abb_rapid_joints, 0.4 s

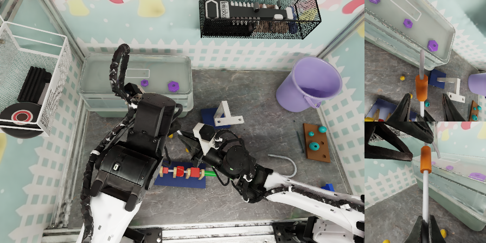R joints 56 103 59 36 4 8, 309 135 217, 61 78 -13, 78 -62 -11, 7. L joints -23 74 83 -51 -9 -50, 346 196 302, 74 -13 -66, 32 -80 51, 38. Camera 127 179 750, 40 -8 -91, -4 -100 7
T_ROB_R: MoveAbsJ [56.1,102.6,58.9,35.9,4.0,7.9], vmax, fine, tool0;
T_ROB_R: g_MoveTo 7.4;
T_ROB_L: MoveAbsJ [-22.6,74.3,83.0,-51.1,-9.0,-49.9], vmax, fine, tool0;
T_ROB_L: g_MoveTo 38.0;

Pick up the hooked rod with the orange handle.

T_ROB_R: MoveAbsJ [56.1,102.6,58.9,35.9,4.0,8.0], vmax, fine, tool0;
T_ROB_R: g_MoveTo 0.0;
T_ROB_L: MoveAbsJ [-21.6,75.6,79.1,-46.0,-7.6,-48.4], vmax, fine, tool0;
T_ROB_L: g_MoveTo 38.5;
